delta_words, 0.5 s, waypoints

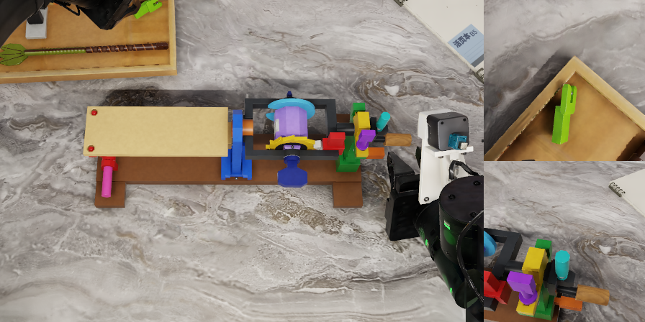R 207 664 262, -15 49 86, 99 1 17, 30. L -149 762 548, 37 84 40, 70 3 -71, 30. Camera 834, 2 93 36, 100 -3 0

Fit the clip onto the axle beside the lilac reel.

R right 0 tipaway 0 open 1 L left 2 down 22 away 2 tipnear 2 cw 7 open 1
